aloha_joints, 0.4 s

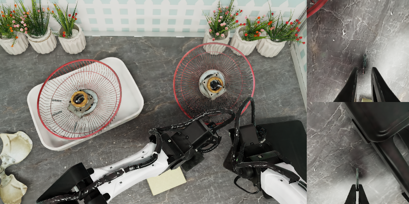R joints 12 84 40 -32 12 41, 265 -281 28, 27 -15 -95, -50 -87 0, 5. L joints -56 130 96 -28 1 4, 306 -140 26, 25 -38 -89, -85 -52 -2, 17. Camera 72 1 867, 43 -3 -90, -2 -100 2
[-0.980, 2.268, 1.679, -0.493, 0.024, 0.072, 0.19, 0.215, 1.461, 0.693, -0.555, 0.203, 0.709, 0.05]

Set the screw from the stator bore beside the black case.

[-0.979, 2.268, 1.678, -0.490, 0.030, 0.075, 0.20, 0.215, 1.463, 0.663, -0.522, 0.224, 0.713, 0.20]
